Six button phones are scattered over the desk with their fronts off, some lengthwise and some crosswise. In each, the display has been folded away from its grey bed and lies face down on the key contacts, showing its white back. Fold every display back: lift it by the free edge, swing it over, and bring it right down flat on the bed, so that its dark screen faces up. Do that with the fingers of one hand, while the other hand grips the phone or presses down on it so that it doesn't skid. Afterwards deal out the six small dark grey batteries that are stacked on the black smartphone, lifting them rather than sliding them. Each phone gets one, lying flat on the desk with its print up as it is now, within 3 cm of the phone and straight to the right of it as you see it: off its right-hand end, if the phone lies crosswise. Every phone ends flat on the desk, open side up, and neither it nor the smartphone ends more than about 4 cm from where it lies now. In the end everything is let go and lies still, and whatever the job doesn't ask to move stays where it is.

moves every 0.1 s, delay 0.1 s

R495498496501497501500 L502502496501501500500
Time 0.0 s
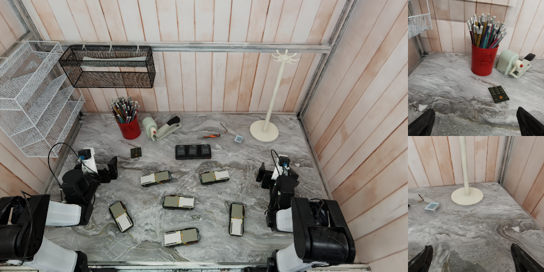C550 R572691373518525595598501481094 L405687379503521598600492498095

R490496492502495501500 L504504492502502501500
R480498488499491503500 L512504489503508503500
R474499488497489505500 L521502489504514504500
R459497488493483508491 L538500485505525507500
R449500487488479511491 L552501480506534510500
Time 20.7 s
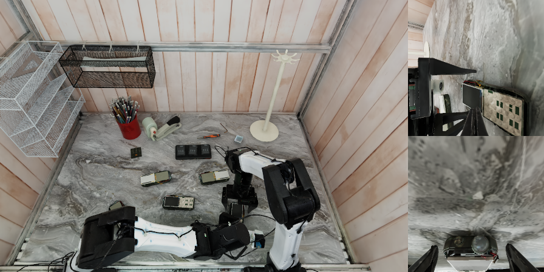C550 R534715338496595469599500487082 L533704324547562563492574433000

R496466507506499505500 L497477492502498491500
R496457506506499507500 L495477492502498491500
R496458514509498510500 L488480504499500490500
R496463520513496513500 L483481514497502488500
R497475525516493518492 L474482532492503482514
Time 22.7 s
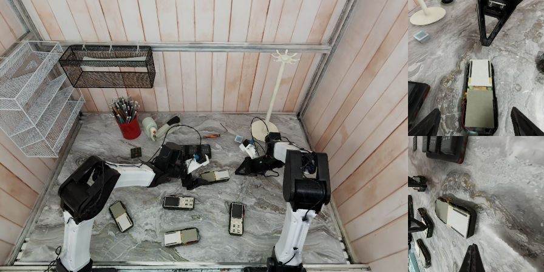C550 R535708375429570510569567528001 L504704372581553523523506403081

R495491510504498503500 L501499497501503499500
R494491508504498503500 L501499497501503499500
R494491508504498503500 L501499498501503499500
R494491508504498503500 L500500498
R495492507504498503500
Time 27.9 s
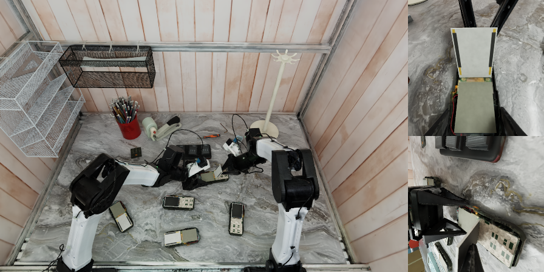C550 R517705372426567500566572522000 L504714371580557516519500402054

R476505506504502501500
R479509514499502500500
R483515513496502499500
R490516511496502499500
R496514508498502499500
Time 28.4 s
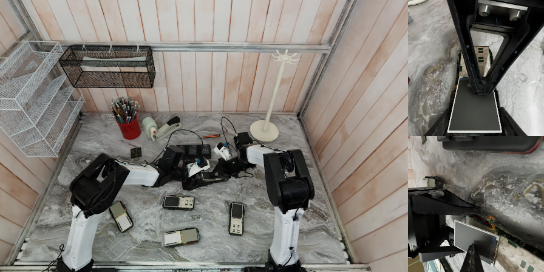C550 R508709371425566499565573521000 L504714371580557516519500402054

R499510507500501499500
R501511506500501498500
R503494508504500500500
R505477509508500501500
R514470509508500501500
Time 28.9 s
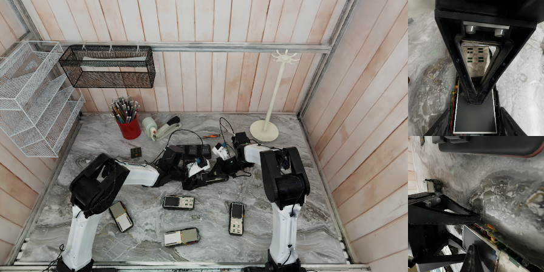C550 R507710372424565497563575518000 L504714371580557516519500402054

R519463510508499501500
R527471511506499501500
R531485507503499501500
R521497499500499498500
R509504494498498495500
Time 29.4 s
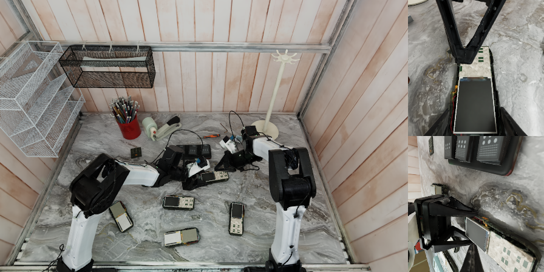C550 R515703376423564500563575519000 L504714371580557516519500402054

R501505494499498495500
R500505497501498496500
R502504500502499497500
R503504501502499497500
R503504501502499497500
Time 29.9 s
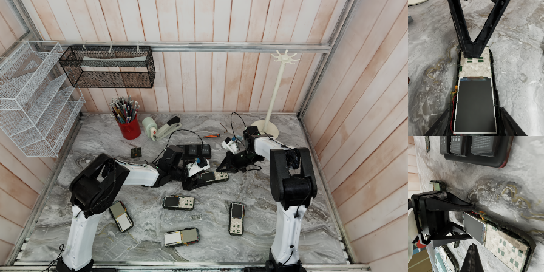C550 R516703375424565498564575517000 L504714371580557516519500402054

R503504501502499497500
R503503501502499497500
R502502501
hold
hold
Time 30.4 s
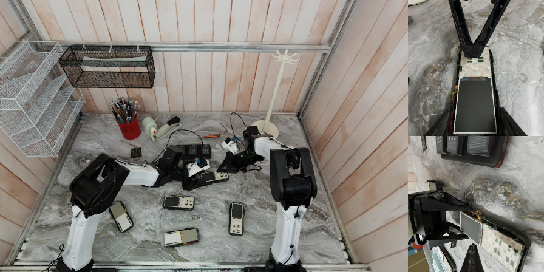C550 R517704375426567498566573518000 L504714371580557516519500402054

hold
hold
hold
R502496502501500503500 L500500500500500501528
R505492503502499505500 L500500500500500501528
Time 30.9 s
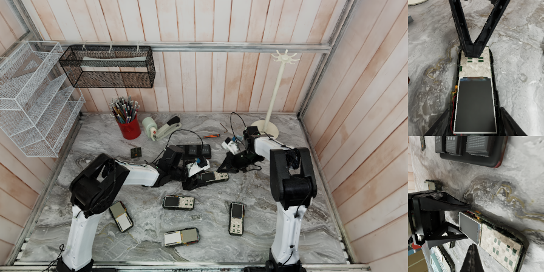C550 R517705375426568498566573519000 L504714371580558516520500402059

R506483504505499505500 L502482502502500498518
R506475505507500505500 L504463504505500496500
R507476503507500504500 L501454505505498496500
R508475502507499504500 L500449507504496496500
R501480490512495505500 L492462493497493498500
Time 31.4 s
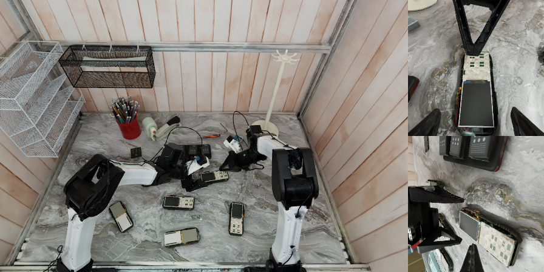C550 R519703376426567500565572522000 L503707372580557519522501402081

R494486479516491506500 L484479479489492500500
R483489459526483508514 L472489460478487499492
R474490449536477510512 L467491449471483497492
R466488440547470513540 L463490436463480495484
R463485439554467516531 L463487430459478492484
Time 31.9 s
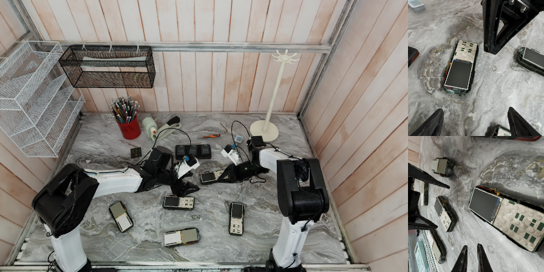C550 R516703360423564500556568546020 L492701358576562518537481409071

R462484440559465518540 L460491429456475492484
R461484440561465519531 L457496429453473491484
R462486443561466518528 L458500430452473492484
R464486447561468517512 L459503429451473492484
R468487455556472517500 L465506437455476493484
